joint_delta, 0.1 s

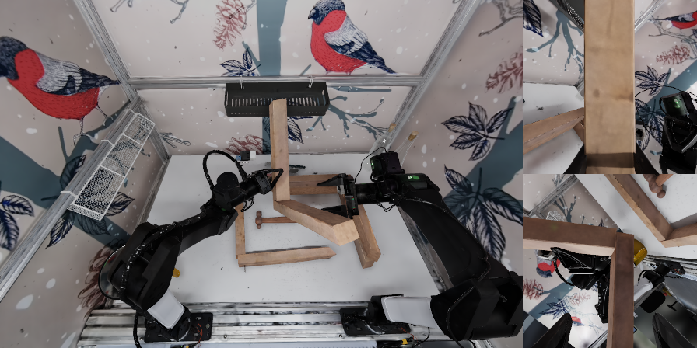R joints 1 80 75 -60 -67 67, 281 -143 286, 14 93 -35, -68 -16 -72, 75. L joints -29 98 55 49 29 -49, 390 -14 280, 52 -85 9, -63 -31 71, 34. Camera -51 48 798, 64 -1 -77, -3 -100 -1

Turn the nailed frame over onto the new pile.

R519475501516503538501 L493531511593468478466
